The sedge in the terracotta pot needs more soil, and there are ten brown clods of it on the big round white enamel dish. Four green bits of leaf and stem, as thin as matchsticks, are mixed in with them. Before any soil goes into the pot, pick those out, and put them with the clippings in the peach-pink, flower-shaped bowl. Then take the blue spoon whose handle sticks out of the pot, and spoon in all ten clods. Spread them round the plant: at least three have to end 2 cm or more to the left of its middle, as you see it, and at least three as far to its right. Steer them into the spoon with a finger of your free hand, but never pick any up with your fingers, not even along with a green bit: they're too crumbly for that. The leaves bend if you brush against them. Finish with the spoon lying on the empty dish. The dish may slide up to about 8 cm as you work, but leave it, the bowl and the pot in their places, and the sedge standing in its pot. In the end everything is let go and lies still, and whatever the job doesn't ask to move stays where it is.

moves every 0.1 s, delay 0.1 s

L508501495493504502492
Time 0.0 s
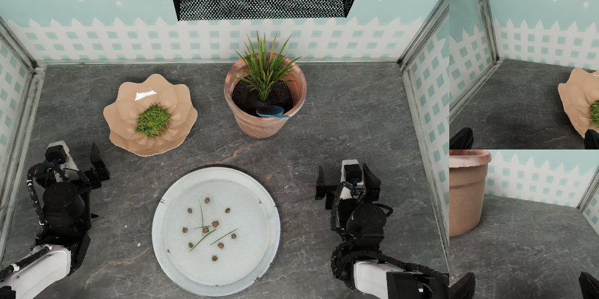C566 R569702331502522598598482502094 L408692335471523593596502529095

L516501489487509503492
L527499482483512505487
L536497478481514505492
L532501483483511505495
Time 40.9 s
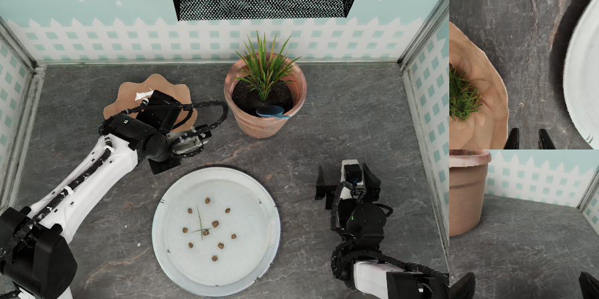C566 R569702331502522598598482502094 L466702337508597525537520409014

L510495454495501504500
L508492463497501503500
L507493463497500503500
L507496462497500503500
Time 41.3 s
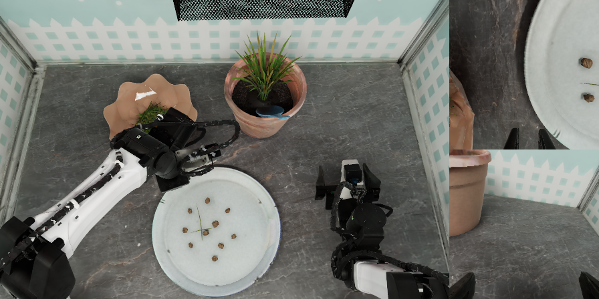C566 R569702331502522598598482502094 L471704326506598519533516407014

L508499455496500504500
L507497464497501503500
L506499465497500503505
L506502465496500503505
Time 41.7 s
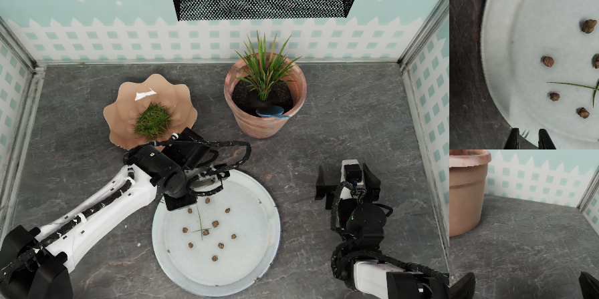C566 R569702331502522598598482502094 L475707315504599514530512405016

L508506459495500503500
L507501467497501502500
L507505468497501502500
L506508471497501502500
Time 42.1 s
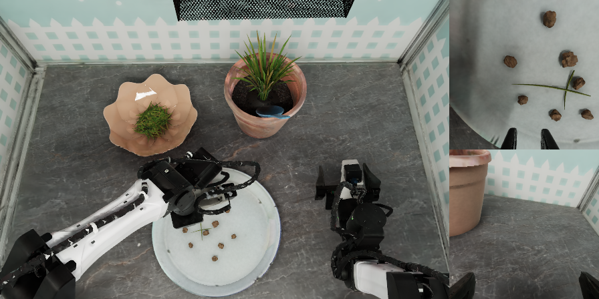C566 R569702331502522598598482502094 L478712305500600508527508404018

L507511469496501502500
L507513474494502502500
L505515481493502502500
L502515486493502503500
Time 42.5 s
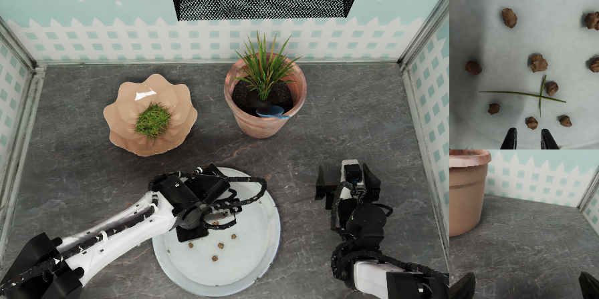C566 R569702331502522598598482502094 L480716299500600504525504403019

L499516488494501503500
L498513490496501503500
L498511491497501502500
L497511491498501502500
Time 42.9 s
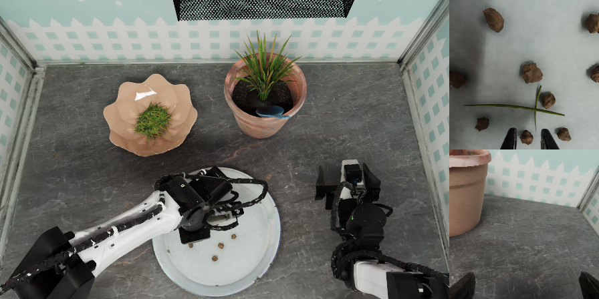C566 R569702331502522598598482502094 L481721298499600501525501403019

L497512491498501502500
L497510491498501503500
L498509492498501503500
L497510492498501503500
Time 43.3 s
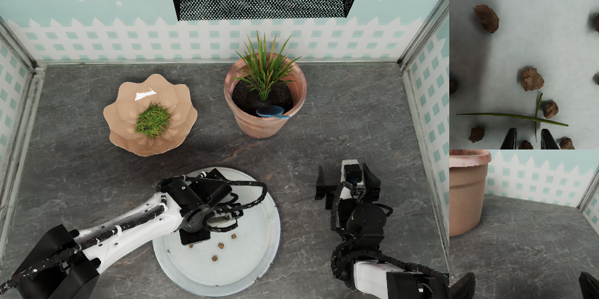C566 R569702331502522598598482502094 L481723298499600501524501403019

L496508492498501503500
L496505491498501503500
L496503491498501503500
L496503492498501503500
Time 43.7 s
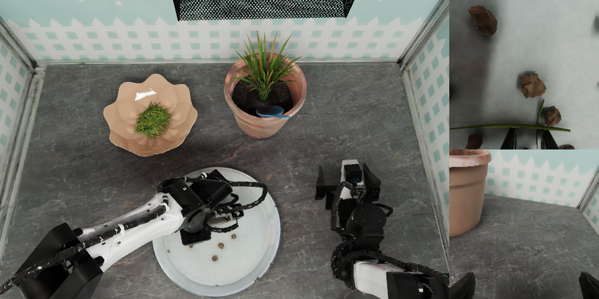C566 R569702331502522598598482502094 L481725298500600501524501403019

L496503491498501503500
L496503492498501503500
L496503492498501503500
L496503492497501503500
L496503492497500502500
L497503493
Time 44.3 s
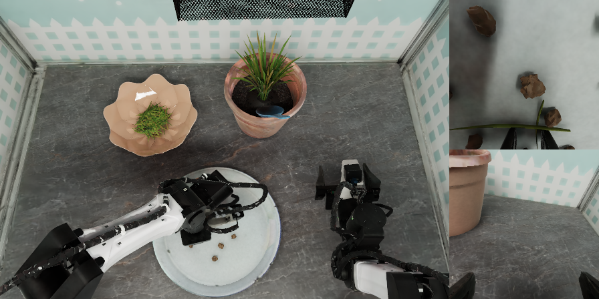C566 R569702331502522598598482502094 L481725298499600502524502403019

L497503493
L497502494498500501482
L497502494498500501482
L497501496498500501493
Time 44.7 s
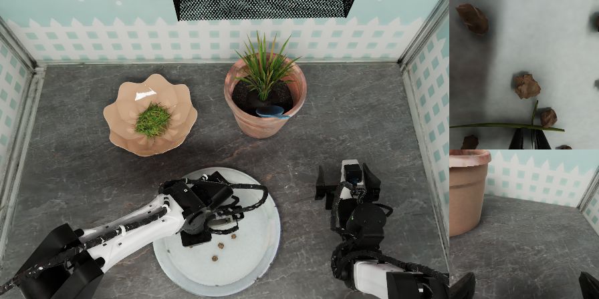C566 R569702331502522598598482502094 L481725296499600500523501403000

L497500500
L497500500
L497501500
L497496500
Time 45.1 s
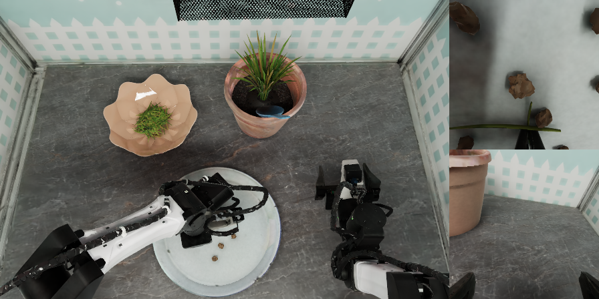C566 R569702331502522598598482502094 L481725296499600500523501403000

L497491500
L497483500
L497475500
L499467502
L504460506502499498500
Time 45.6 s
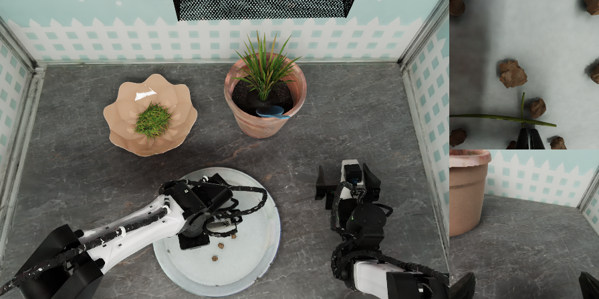C566 R569702331502522598598482502094 L479723294495600496523498403000

L505464508503499497500
L504471507504499496500
L503477506504499496500
L504479507504499496500
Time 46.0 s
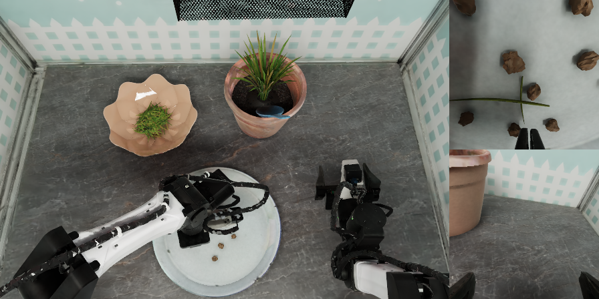C566 R569702331502522598598482502094 L479720294494600496523497403000

L505480508504499496500
L506480508505499496500
L506482508505499495500
L504487507504499497500
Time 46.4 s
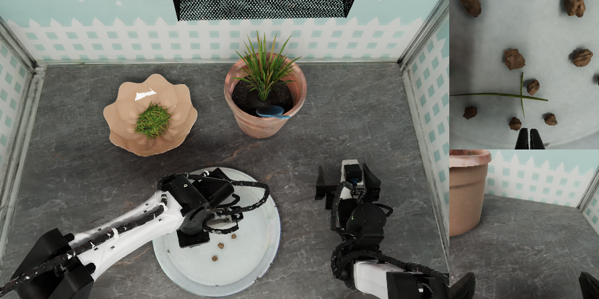C566 R569702331502522598598482502094 L480716295496600498523499403000

L502494504
L500500503
L499503502
L498503501
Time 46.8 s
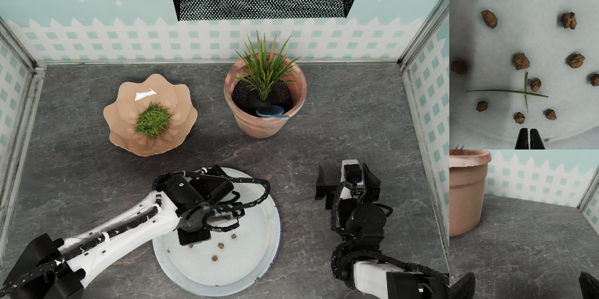C566 R569702331502522598598482502094 L481714296498600500524500403000

L499503501
L499503500
L499503500
L499503500
L499503500
L499503500
L499503500
L499503500
L500503500
L500502500
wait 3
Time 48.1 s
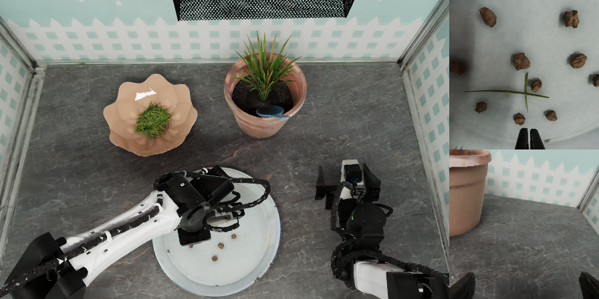C566 R569702331502522598598482502094 L481714296497600499524500403000

hold
L501501501500492499514
L501502502500484499506
L502502503500478499505
L502503503500475500500
L503503503499473500500
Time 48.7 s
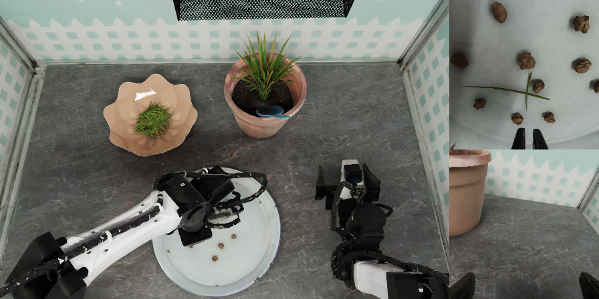C566 R569702331502522598598482502094 L480715296497600498542500409004

L504502504500472499500
L504501505501471499505
L504500505501470499505
L504501506501470499500
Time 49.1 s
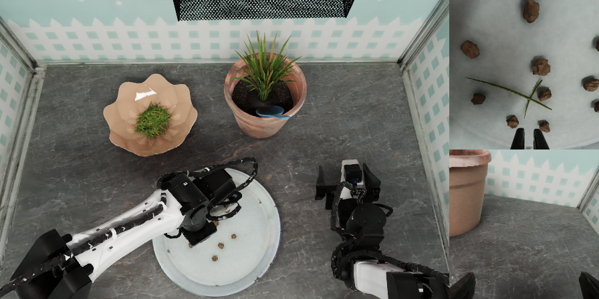C566 R569702331502522598598482502094 L481716297497600498565500424008

L504501506501470499500
L503501506501470499500
L503501507501470499500
L503501507501470499505
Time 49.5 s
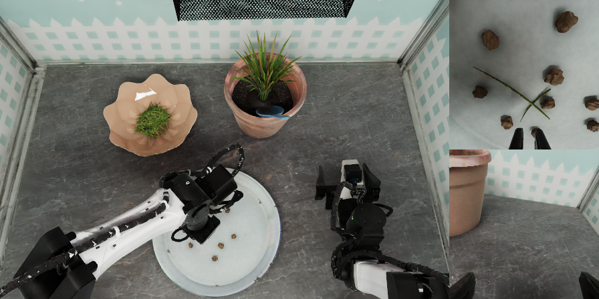C566 R569702331502522598598482502094 L481717297497600497581501441008

L503502507501470499505
L502502507501470499505
L502501507501470499500
L502501507501470499500
